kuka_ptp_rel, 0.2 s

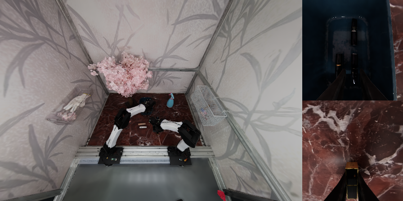R joints 49 90 45 -36 8 47, 198 -119 17, 20 0 -98, 2 -100 0, 22. L joints -42 133 105 -40 -22 -40, 433 -10 45, 51 3 -86, 4 -100 -2, 32. Camera -131 -36 899, 64 -2 -77, -1 -100 2

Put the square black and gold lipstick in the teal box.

R: GRIP(13.9)
L: PTP_REL {A1 0.47, A2 -4.35, A3 -2.28, A4 -2.71, A5 0.33, A6 0.70}
L: GRIP(33.0)
